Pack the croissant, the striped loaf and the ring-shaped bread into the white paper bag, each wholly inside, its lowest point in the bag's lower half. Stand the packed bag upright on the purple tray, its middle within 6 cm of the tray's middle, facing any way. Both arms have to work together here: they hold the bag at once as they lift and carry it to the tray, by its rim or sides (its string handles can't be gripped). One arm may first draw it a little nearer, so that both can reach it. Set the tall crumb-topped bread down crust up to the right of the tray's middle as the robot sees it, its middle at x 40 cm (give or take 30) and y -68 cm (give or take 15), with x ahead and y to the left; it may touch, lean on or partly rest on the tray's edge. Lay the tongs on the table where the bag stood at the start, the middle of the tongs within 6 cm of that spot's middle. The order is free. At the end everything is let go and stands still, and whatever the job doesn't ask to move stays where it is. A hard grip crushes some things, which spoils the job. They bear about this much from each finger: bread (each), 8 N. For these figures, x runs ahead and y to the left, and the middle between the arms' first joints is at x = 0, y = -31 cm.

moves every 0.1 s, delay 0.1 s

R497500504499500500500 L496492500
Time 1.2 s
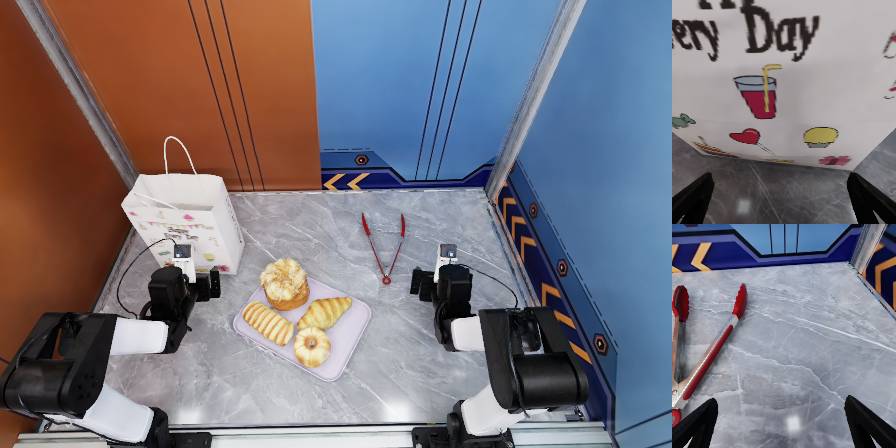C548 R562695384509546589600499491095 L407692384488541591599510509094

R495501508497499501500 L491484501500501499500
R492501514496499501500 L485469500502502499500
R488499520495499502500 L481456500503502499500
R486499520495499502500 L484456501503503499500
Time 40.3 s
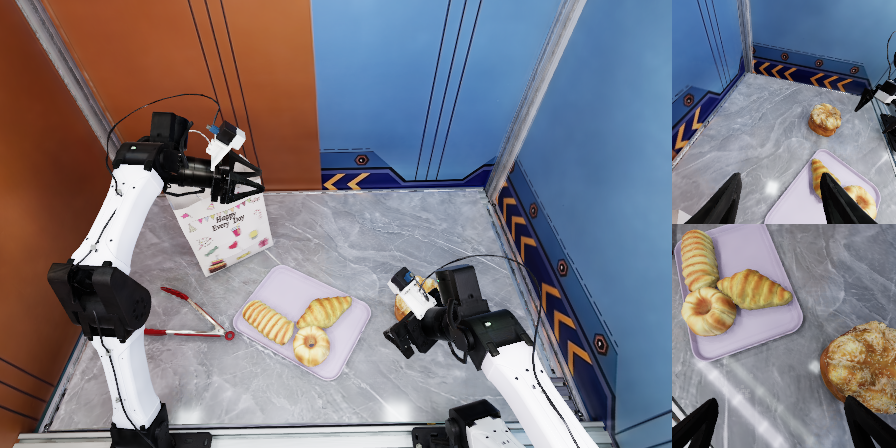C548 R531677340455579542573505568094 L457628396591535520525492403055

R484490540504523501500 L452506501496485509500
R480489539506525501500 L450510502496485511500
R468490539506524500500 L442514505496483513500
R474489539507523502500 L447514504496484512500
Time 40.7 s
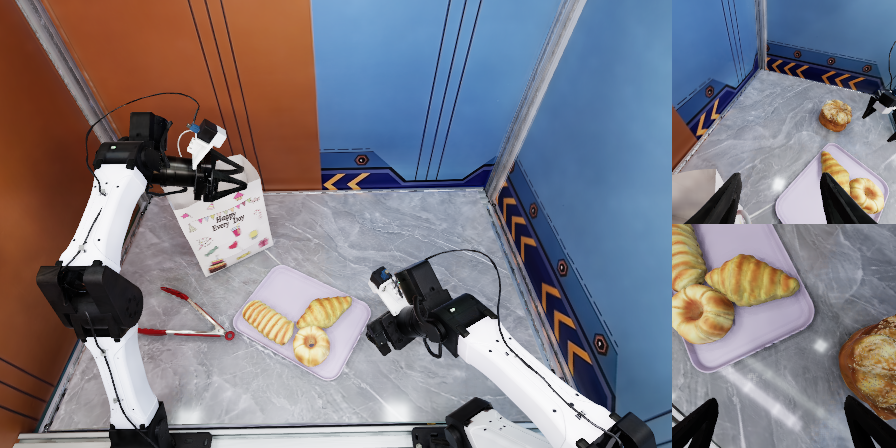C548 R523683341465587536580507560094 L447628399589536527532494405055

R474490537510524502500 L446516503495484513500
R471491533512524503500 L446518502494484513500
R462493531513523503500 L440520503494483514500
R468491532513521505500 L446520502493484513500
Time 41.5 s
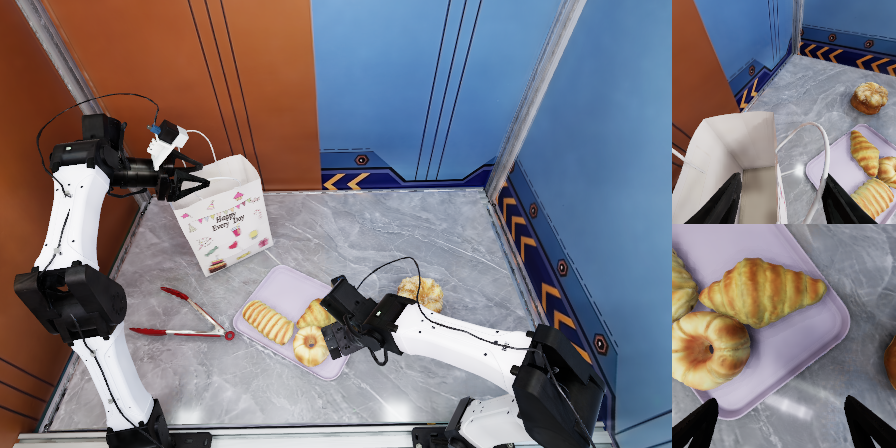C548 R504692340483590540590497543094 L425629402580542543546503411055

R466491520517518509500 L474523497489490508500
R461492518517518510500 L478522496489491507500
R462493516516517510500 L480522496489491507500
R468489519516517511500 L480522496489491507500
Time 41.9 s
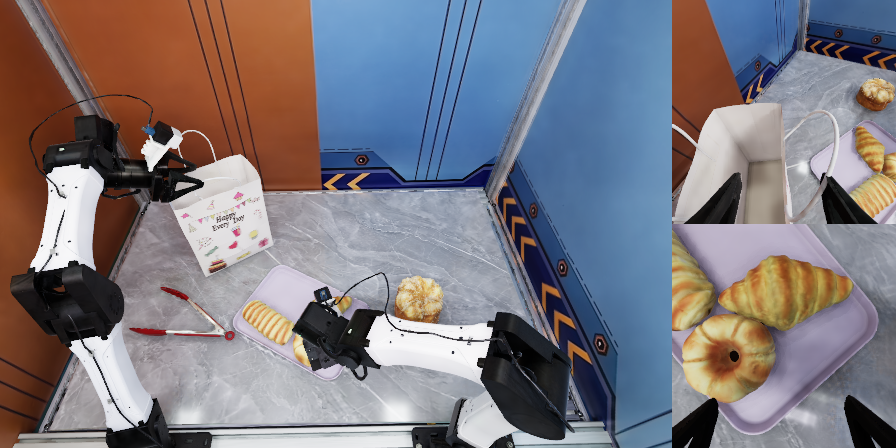C548 R496696337488588546593493537094 L422630402578544545548504412055

R472487520516515512500 L481520496489492506500
R475486520515514512500 L485516496491494505500
R478487520514512512500 L491511497494496504500
R479487520513512511500 L496507499497498503500
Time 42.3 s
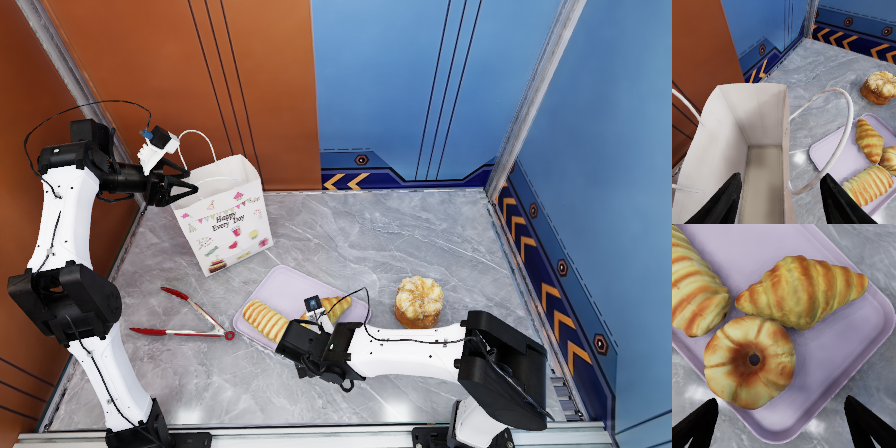C548 R491698335490585552595492532094 L418633401574550546553499415055

R479486520512511511500 L499503501
R480487520512510511500
R480487519512510511500
R480487518511509510500
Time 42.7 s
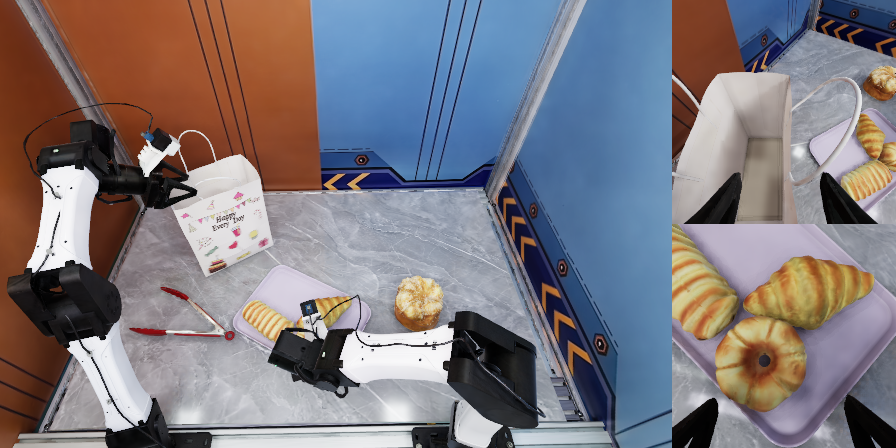C548 R489699334490583555595493529094 L417635401572553546555498416055

R482487519510509510500 L501499501
R484486521510508510500
R487485522510508510500
R487485522509508509500
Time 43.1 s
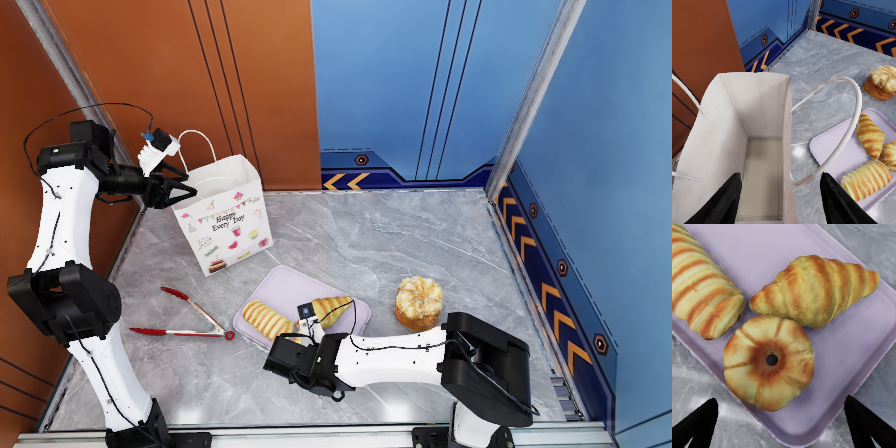C548 R487699333490582556596493528094 L417635401572553546555498416055

R488486522509508509500
R488486521509507509500
R489488519508506508500 L501498501
R492490514506504506500 L501498500
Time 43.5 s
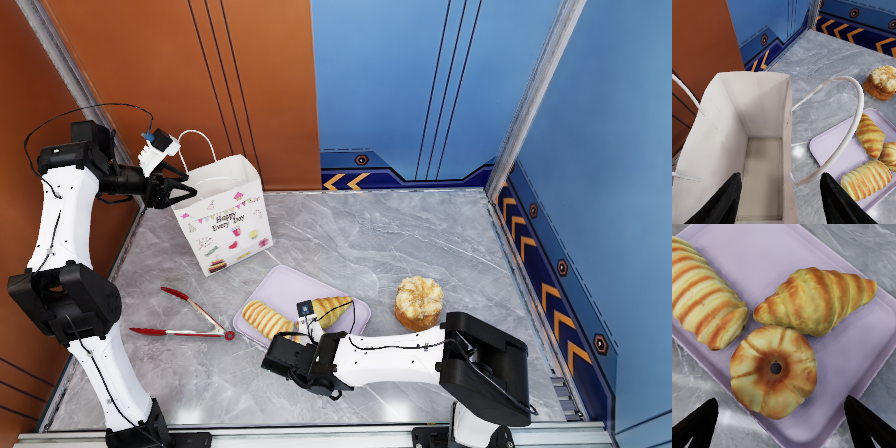C548 R485697335488580559597495525094 L417635401572553545555498416055

R494493510504503504500 L501498500
R497497506502502503500
R499500502
hold
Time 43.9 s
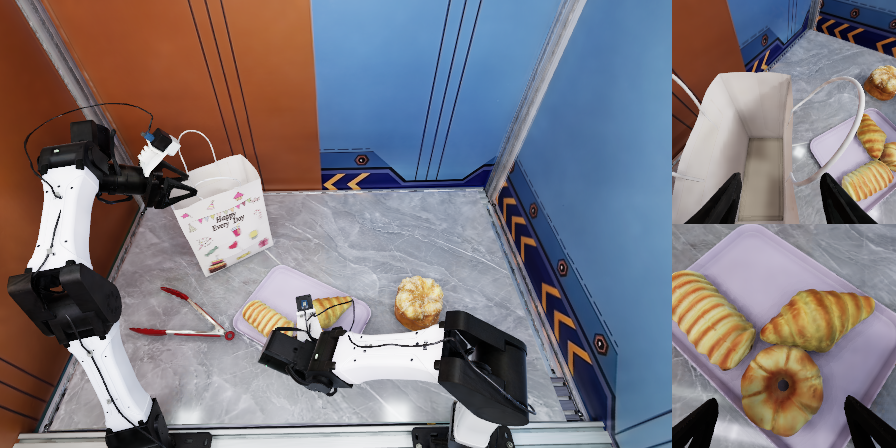C548 R483695338486576563598499522094 L417635401572553546555499416055

R502502499
R502502498
R502502498
R502502498
R502502498
R502502498
R502502498
R502502498
R502502498 L501504501498499502500
R502502498 L502509502497499504500
R502502499 L503518504494499508500
R501502499 L504527507492498513500
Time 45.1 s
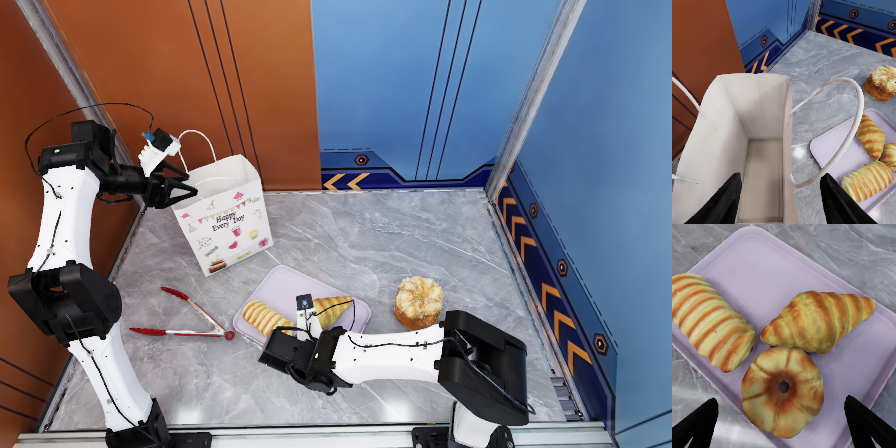C548 R483695338486576564598500521094 L418635401572553545554499416055

R501501499 L503534508490498516500
L501538508488497519500
L497535505489497518500
L495531503490497518500
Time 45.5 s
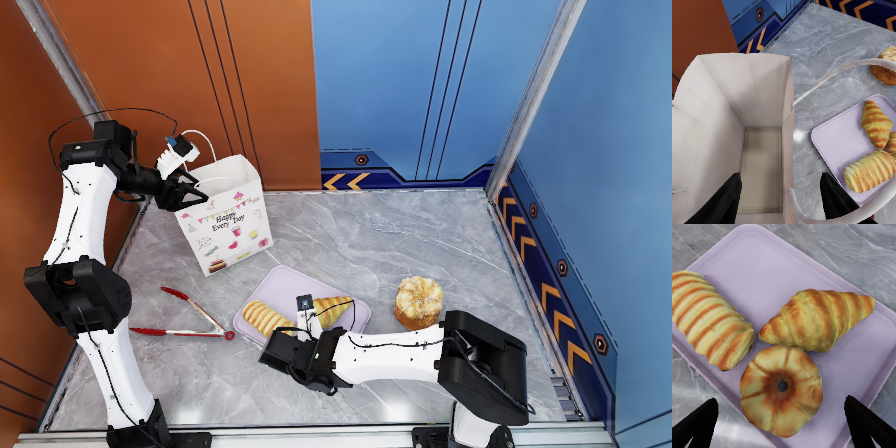C548 R484696338487576563598499521094 L421643404565564540554498416055

L493524500492497514500
L493518501494498512500
L493512500496498509492
L493509501497498507492
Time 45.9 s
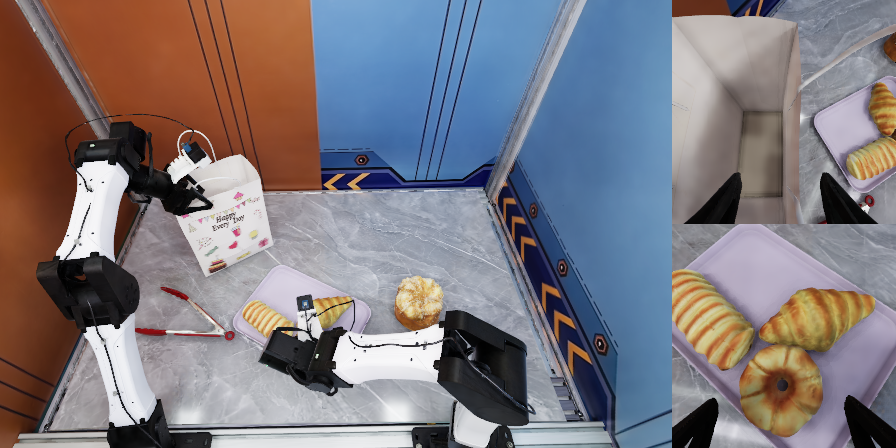C548 R484696338487577563598499521094 L421649404558573536555498416053

L494507500498499505468
L495506500498499504472
R500504501500501500500 L496506501498499504465
R499508502500502500500 L496506501498499504480
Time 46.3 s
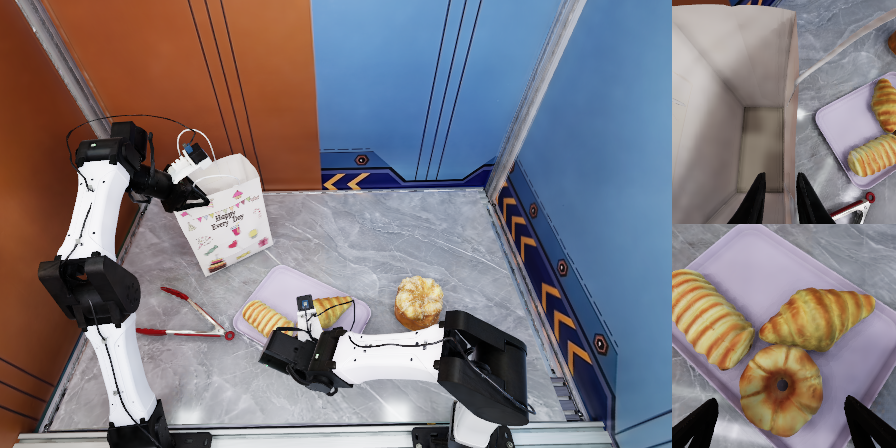C548 R484696338487577563598499521094 L420650404556575536555498417014

R499515504500504499500 L497505501499499503494
R498522506501505499500 L498503500
R497525507501505500500 L501502498501500502500
R497524509502505501500 L503501496502500503500
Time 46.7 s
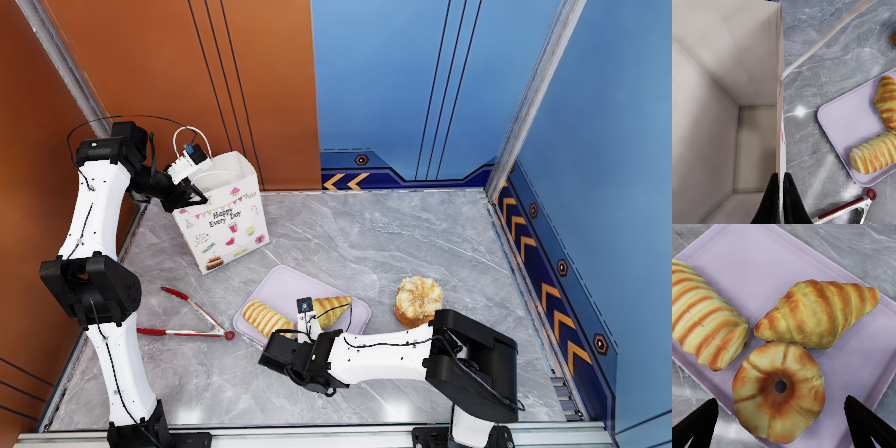C548 R484700338490578562598497520094 L420650404554576535555499417002

R497521510503504502500 L506500490505500505499
R496520510503503502500 L509499485508500507499
R497516508503502502500 L513500480511500509499
R497513508503502502500 L514501479513500509499
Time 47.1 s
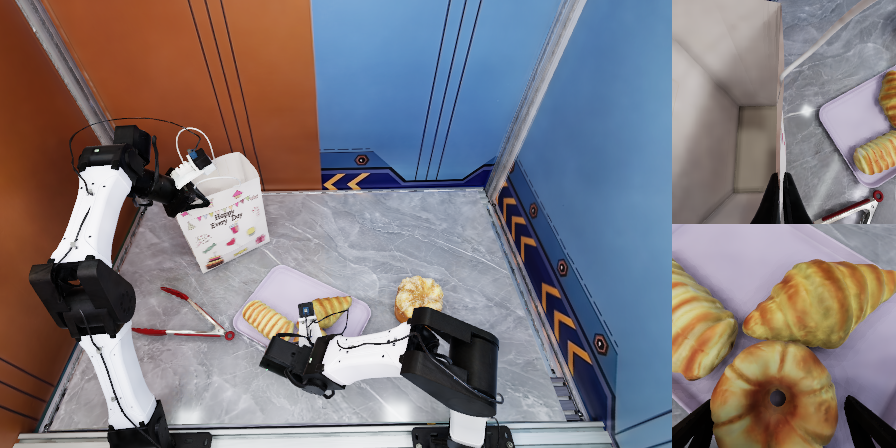C548 R484707339492578562598497517094 L422651401552576539554507416002

R497508507503502502500 L516505476516499510499
R497505506503501501500 L517508474519499511499
R498503505503501501483 L517512473519499511499
R499502504502501500483 L515514477519498511499
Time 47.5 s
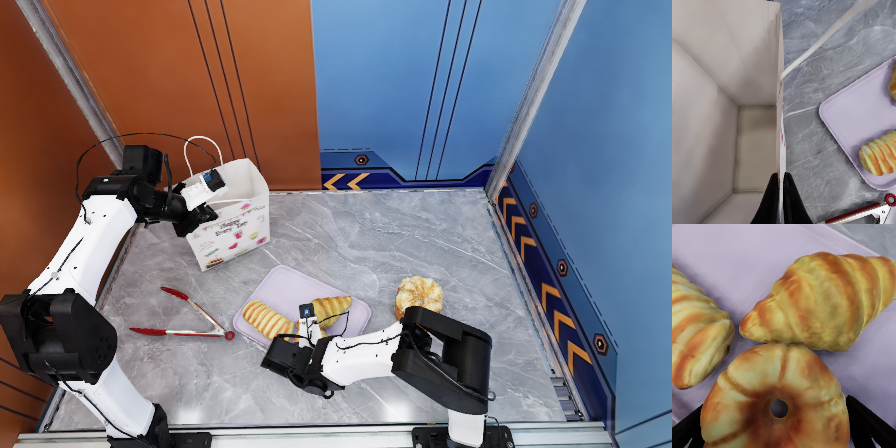C548 R483710340491577563599499517091 L429653392544574550549526417002

R500502504502501500491 L514519479520498511499
R500502503 L513523479522498511499
R500501503 L512528480523498511499
R500499502 L510530482523497511499
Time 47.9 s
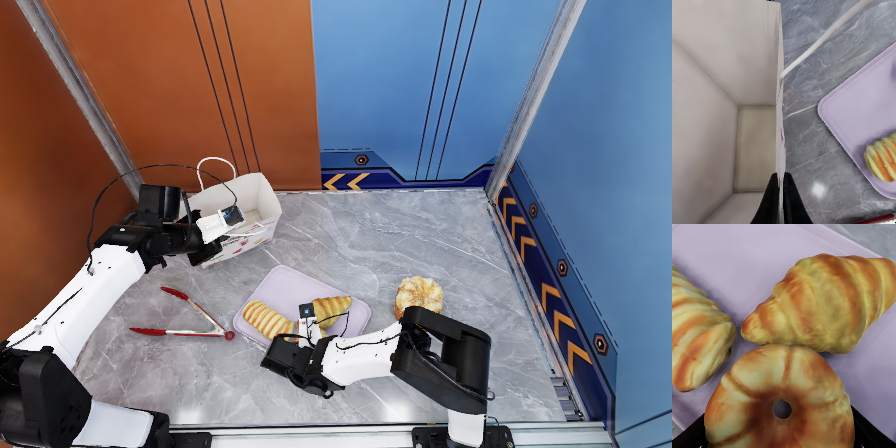C548 R483710341490577563599499516078 L436659381537568563542549423002

R500491502 L507531487522497511499
R500483502 L504530489520496510499
R501469504 L501529491518496509499
R501454507501499500500 L501529490517496508499
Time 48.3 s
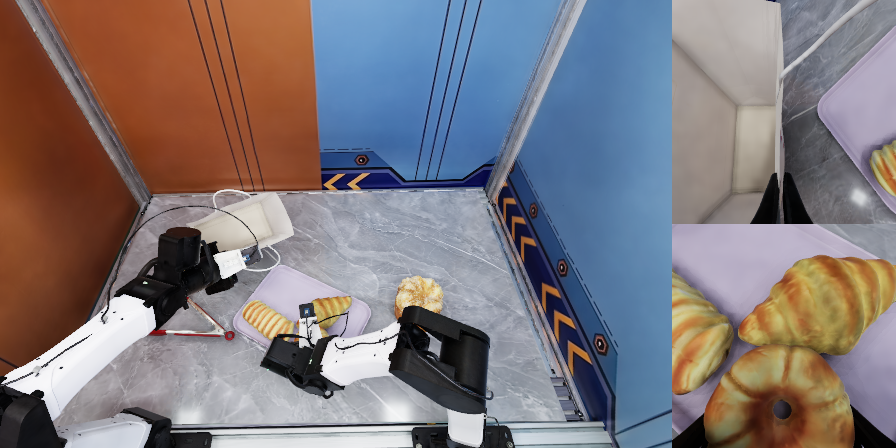C548 R484710341492577563599498516078 L441668375532556576533569435002

R499455507 L497520494512496505499
R501452512501497502500 L497518493510495504499
R507455514501495500500 L498518492509496503499
R511456516500494499500 L498519491510496503499
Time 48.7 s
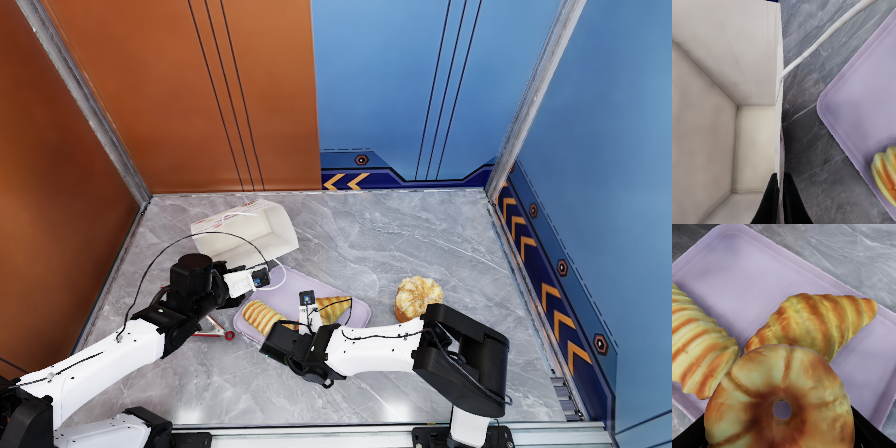C548 R485700344492576565599497515078 L443675372528548583527579445002

R511453517501492501500 L498519490509497503499
R510453518501490501500 L498517491509497503499
R512453519501489501500 L498517491509497502499
R505464512501490501500 L497512494506497501499
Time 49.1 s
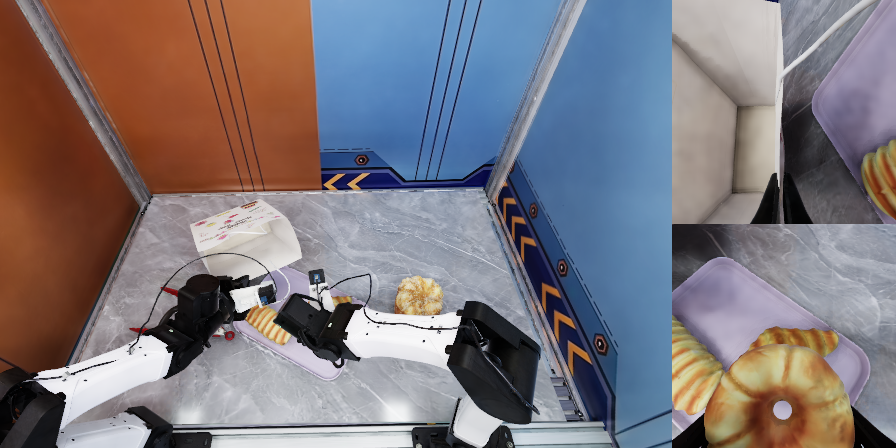C548 R491689351492575565598495518078 L445681369525542587523585453002

R504462511501489502500 L496509494505497500499
R504459512502488501500 L496507494504497500499
R502459511502489502500 L496507493504497499499
R494456513502490503500 L495505495503497499499
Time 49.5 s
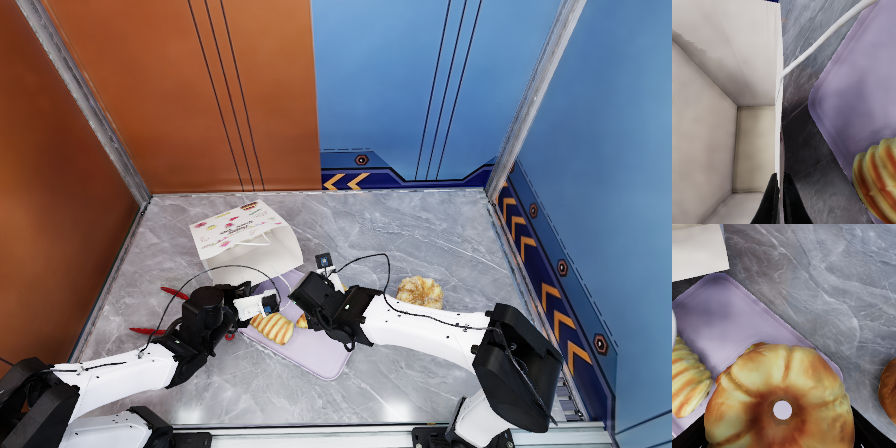C548 R496682357490575565597492523078 L445684368524538589521588457002

R485459510501489503500 L495503496502497498499
R471462510498490502500 L495501497501498498499
R462468510496491500500 L495501498501498498499
R458477509494491499500 L495501498501498498499
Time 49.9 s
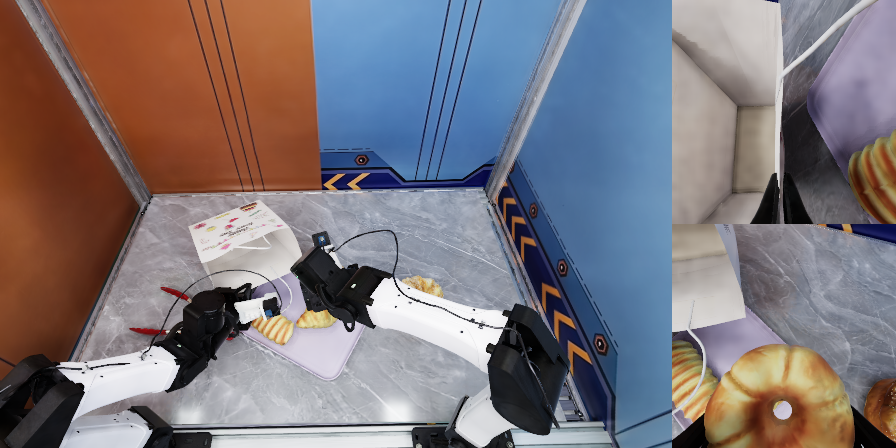C548 R492671362485574566595493529078 L445685367523537590520589458002

R468486502494493499500 L496501498501498498499
R473489497494493499500 L497500498
R474488494494493499500 L497500499
R472487496495494500500 L497500499
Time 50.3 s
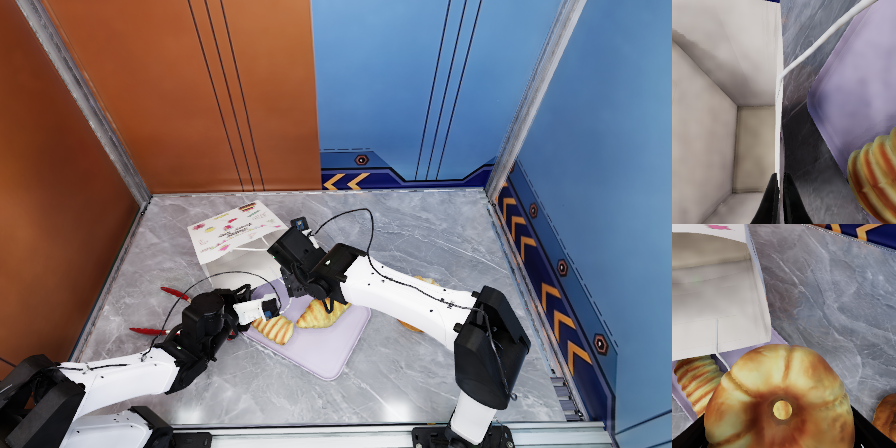C548 R483668366486577562594491532078 L445685367523536590521589459002

R475488495495494501500 L498500499
R480490494495495501500
R483491493496495501500
R483490494497496502500
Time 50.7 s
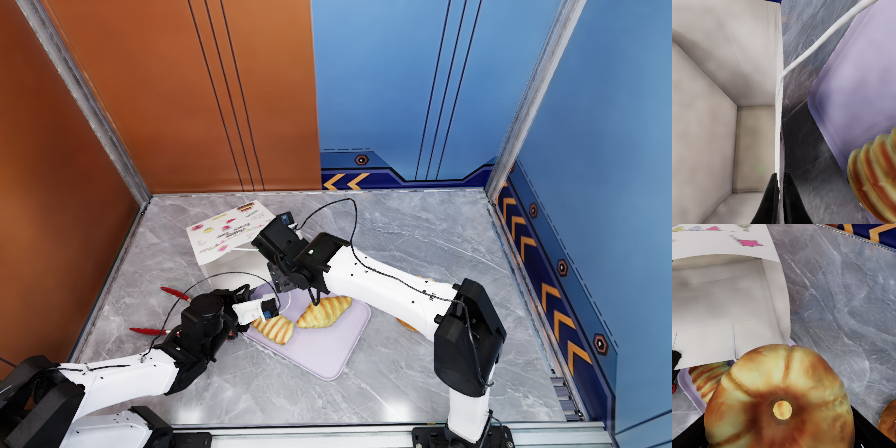C548 R477666367486579559593491535078 L444685366522535591522589460002

R483491494497496502500
R483490494497496502500
R483490495497496502500
R486491494497496502500
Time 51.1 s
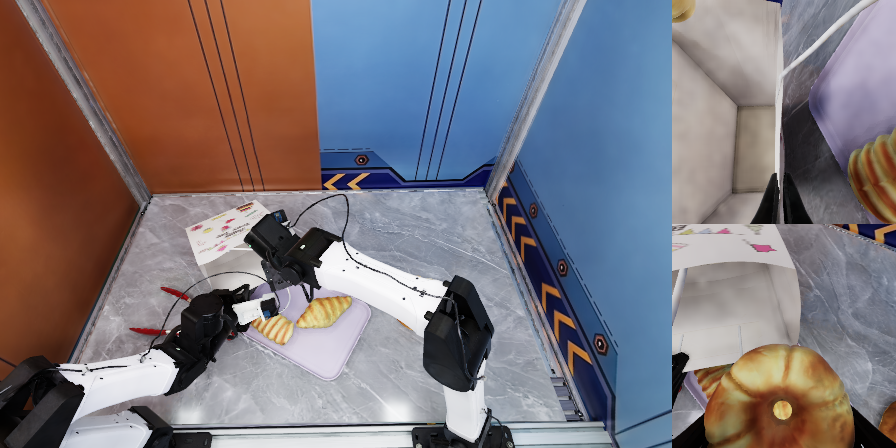C548 R475666368486580558593490536078 L444685366522535591523589460002

R488492493498496503500
R491493492498496503500
R491492492498497503500
R491492493499497503500
